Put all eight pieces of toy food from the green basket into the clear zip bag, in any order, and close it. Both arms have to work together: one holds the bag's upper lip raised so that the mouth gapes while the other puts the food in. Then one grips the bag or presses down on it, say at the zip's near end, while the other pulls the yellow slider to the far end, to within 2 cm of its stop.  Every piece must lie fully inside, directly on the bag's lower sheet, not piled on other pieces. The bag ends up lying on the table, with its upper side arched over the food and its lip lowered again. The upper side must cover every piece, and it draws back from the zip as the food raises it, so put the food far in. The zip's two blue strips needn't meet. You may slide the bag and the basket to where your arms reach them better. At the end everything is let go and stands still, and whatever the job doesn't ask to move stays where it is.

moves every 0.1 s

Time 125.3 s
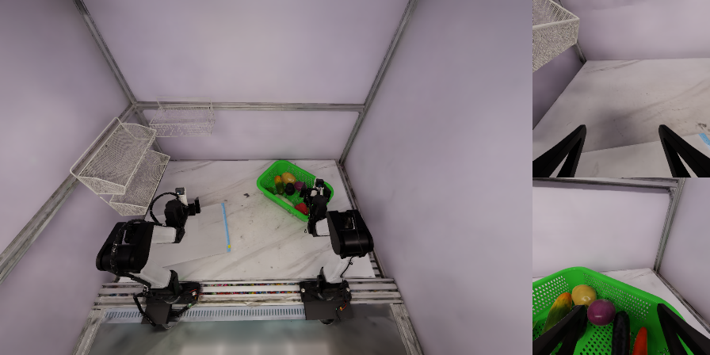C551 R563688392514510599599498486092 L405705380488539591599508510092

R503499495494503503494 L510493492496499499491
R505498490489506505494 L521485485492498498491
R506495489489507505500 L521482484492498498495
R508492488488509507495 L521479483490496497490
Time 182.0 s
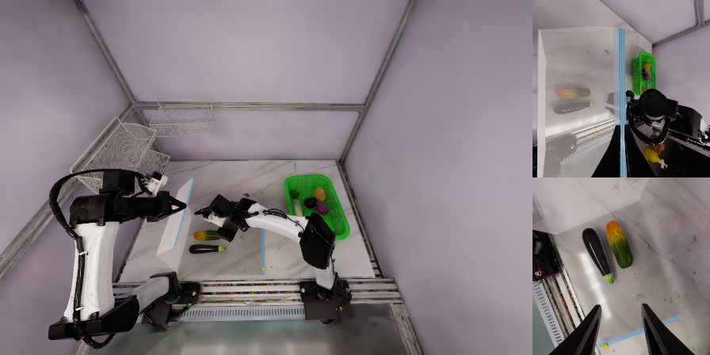C551 R461692332463592510536504593052 L433642332559569542575434502003

R554493512495517494505
R553494511495516494505
R554496510494516494500
R553496511494515494500
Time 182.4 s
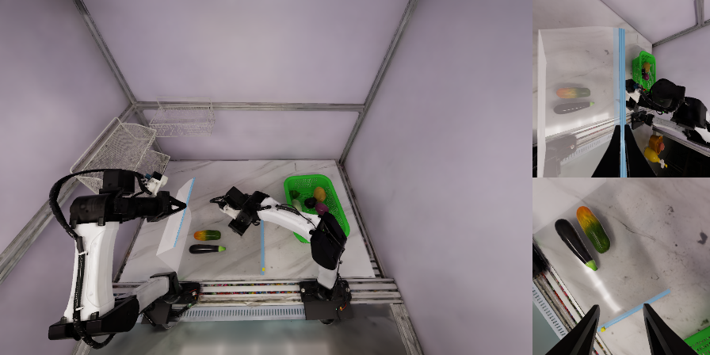C551 R475691338469594512552506585056 L433642332559569542575434502003

R554497510494515494500
R553497509494515494500
R553497507494515494506
R552497507494515494506
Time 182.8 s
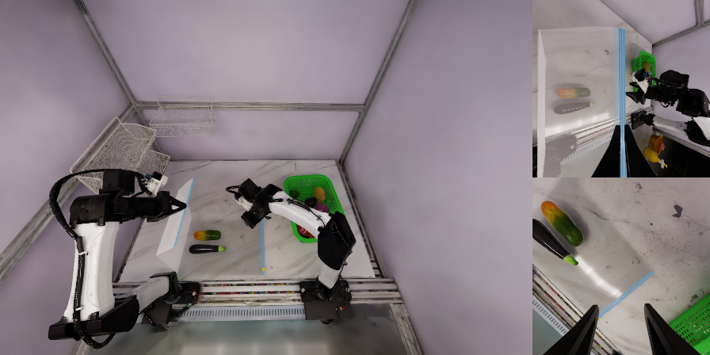C551 R489691345475596513566507575060 L433642332559569542575434502003

R553498506494515494500
R553498506493515495500
R553499505493514495500
R551498505492514496500
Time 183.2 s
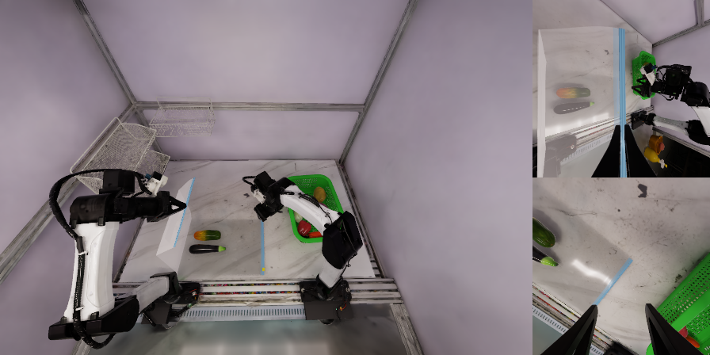C551 R503691352481597513578507562062 L433642332559569542575434502003

R550499503492514496500
R549498502491513497500
R547498501491513498500
R546497501490513499500
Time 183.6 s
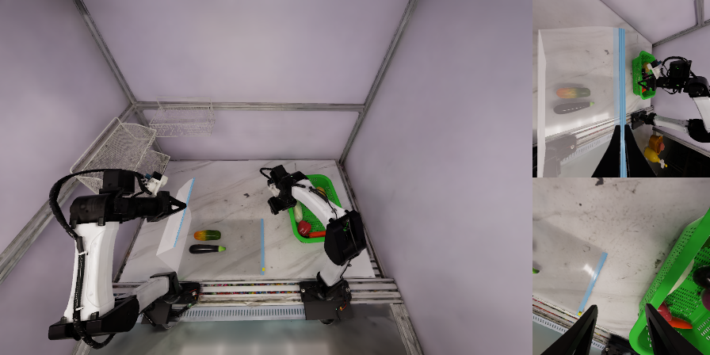C551 R519692358486599510588507547062 L433642332559569542575434502003

R544496502490513500500
R542496503490512501500
R540498504490511500500
R539502503489511500500
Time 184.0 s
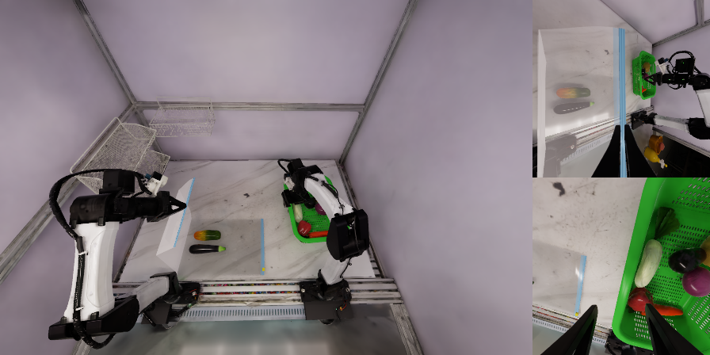C551 R533690364488599509595509530062 L433642332559569542575434502003

R539503502488511500500
R538508502488511501500
R536512502488511501500
R532515500489510501500
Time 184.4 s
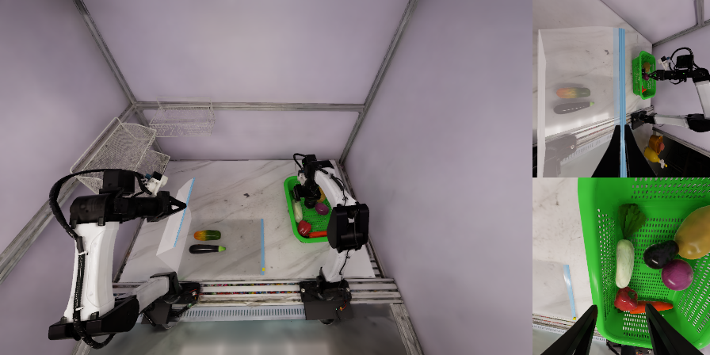C551 R547692369490599505599510514062 L433642332559569542575434502003

R519512495490505501500
R507514491493502502500
R498516489494499502500
R496520489495499502500
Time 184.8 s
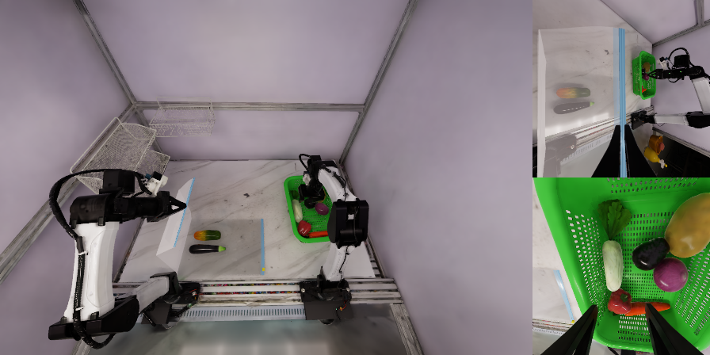C551 R551696370490600502599510508062 L433642332559569542575434502003

R496522488494499502500
R496521490495499502500
R496518491495499502500
R496517490495499502500
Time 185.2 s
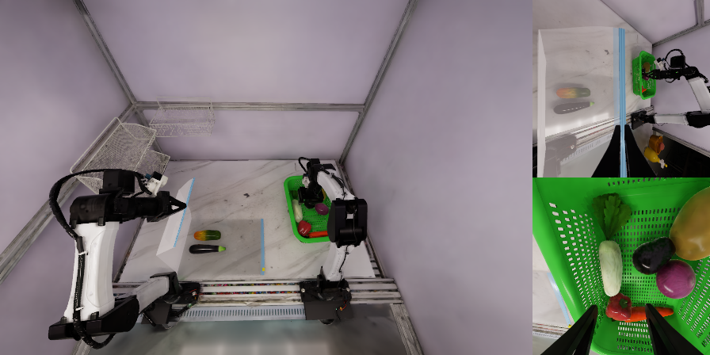C551 R551701370490600501599510508062 L433642332559569542575434502003

R496516489495499502500
R495516488495499502500
R495516488494499502500
R495513488494499502500
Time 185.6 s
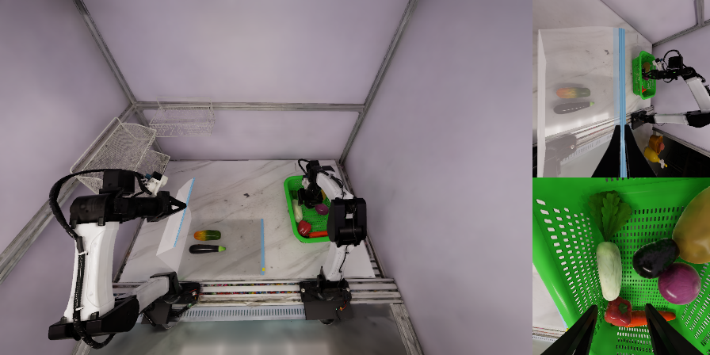C551 R551703371490600502599509508062 L433642332559569542575434502003

R495510488494499502500
R496508487494499502500
R495507487494499502500
R495507486494499502500
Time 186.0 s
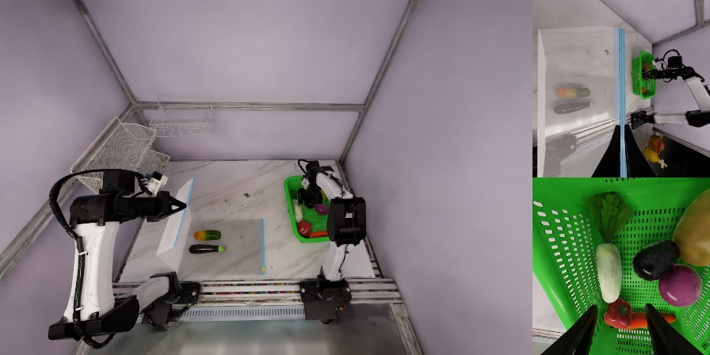C551 R551704371490600502599510508062 L433642332559569542575434502003

R496507486494499502500
R496506487495499502500
R498503491496500501500
R498501494
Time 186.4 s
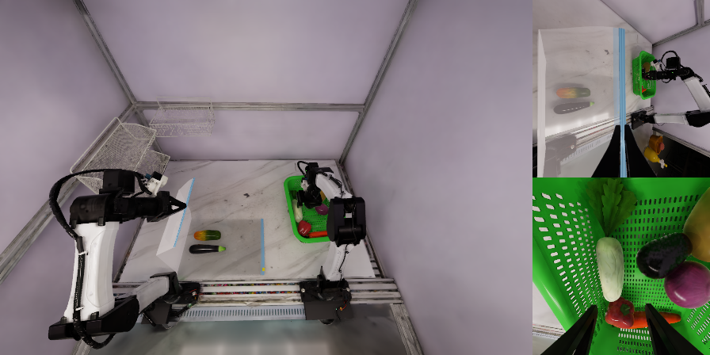C551 R550706369489599499599511508062 L433642332559569542575434502003

R499500496
R500500497
hold
hold
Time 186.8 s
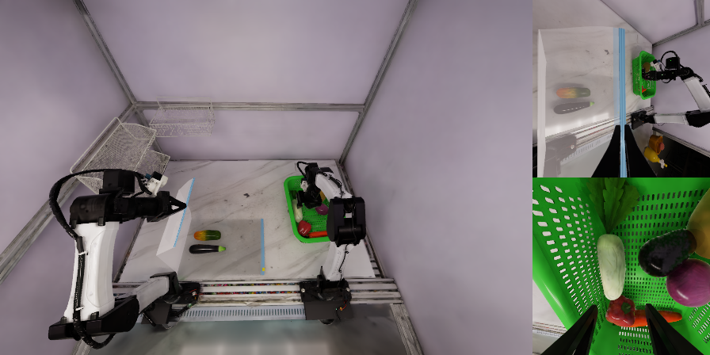C551 R550706368489599497599512509062 L433642332559569542575434502003

hold
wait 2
R498503494500499507500
R496506487499499513500
R493515487500498513500
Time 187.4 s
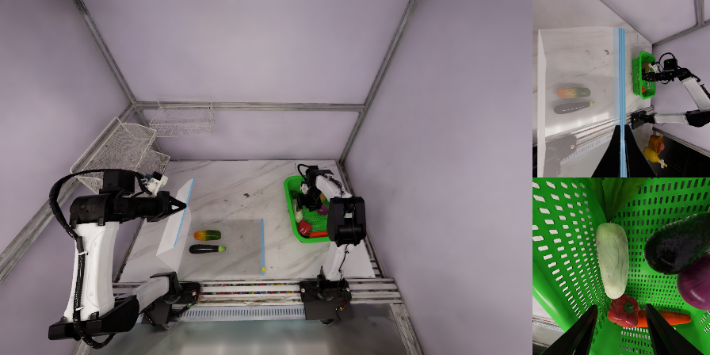C551 R549709364483598492598518507062 L433642332559569542575434502003

R492516496503498509500
R491507506507497506500
R492506511508498504500
R493508511508498503500
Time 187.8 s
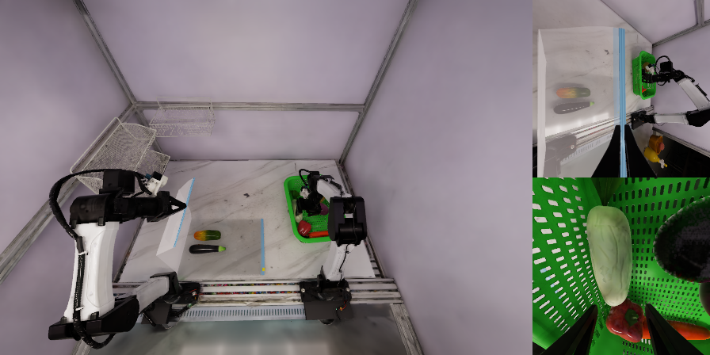C551 R548714362478597492597523506062 L433642332559569542575434502003

R493511508506498502500
R494508507505498501500
R494507508505498501500
R495508507504499501500
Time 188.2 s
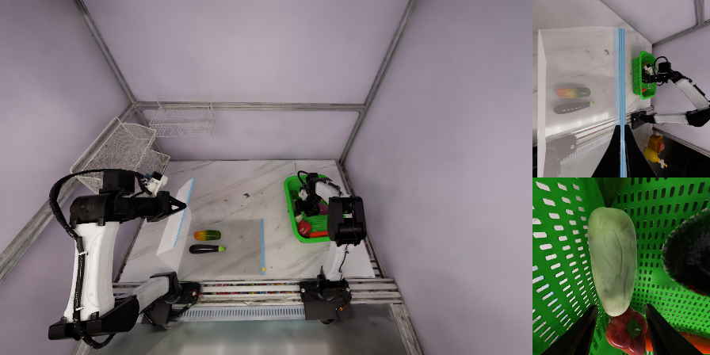C551 R547717362477597494597523508062 L433642332559569542575434502003

R496510505503499501500
R496510505503499501500
R495509506503499501500
R495509506503500501500
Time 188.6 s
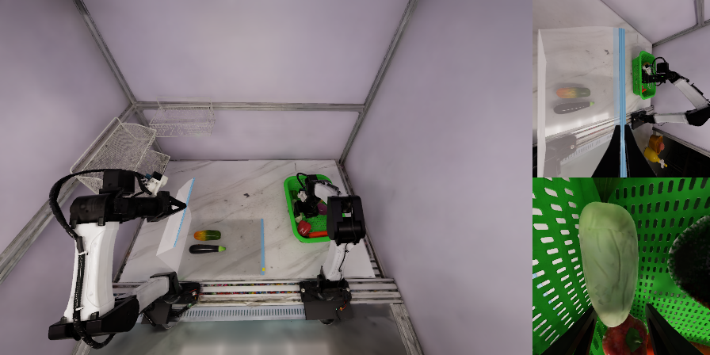C551 R547720362477597494597523508062 L433642332559569542575434502003

R495507505
R496505504502500501493
R496502504502499501493
R497501504502499501486
